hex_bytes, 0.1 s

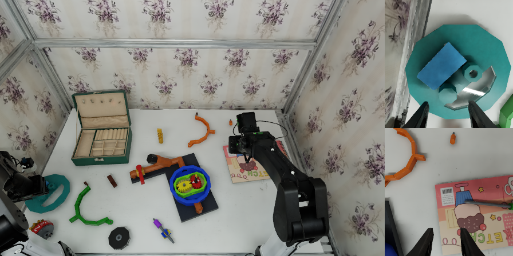R 195 736 531, 0 85 53, 100 1 -1, 34. L -562 805 355, -4 99 16, 94 -1 33, 50. Camera 867, 1 76 65, 100 -2 0

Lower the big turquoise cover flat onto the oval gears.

8008008008008008009F980680481C8008008006EF
